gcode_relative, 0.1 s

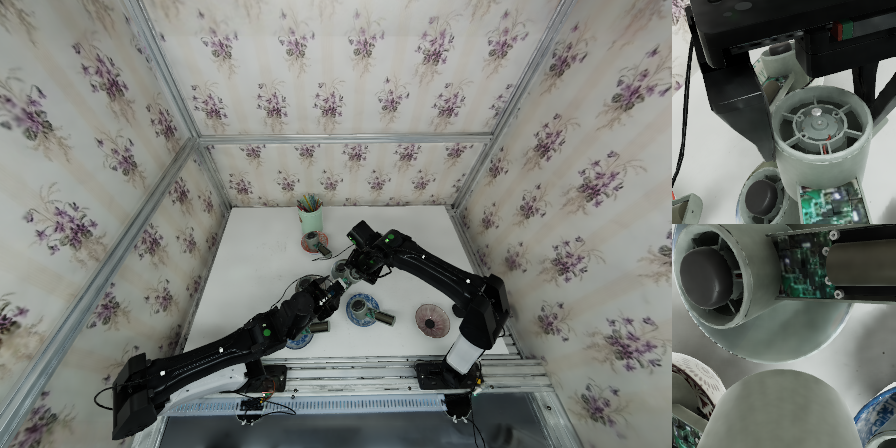R 279 -22 173, 21 26 -94, -44 -83 -33, 59. L 207 58 222, 75 -58 -32, -66 -62 -42, 53. Camera -122 58 896, 65 -2 -76, -2 -100 1

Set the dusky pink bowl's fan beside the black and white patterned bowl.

T1 G91 G1 X0.0 Y0.0 Z0.0 A0.0 B-0.2 C0.1 S17.8
T2 G91 G1 X0.0 Y0.0 Z0.0 A0.0 B0.0 C0.0 S54.2
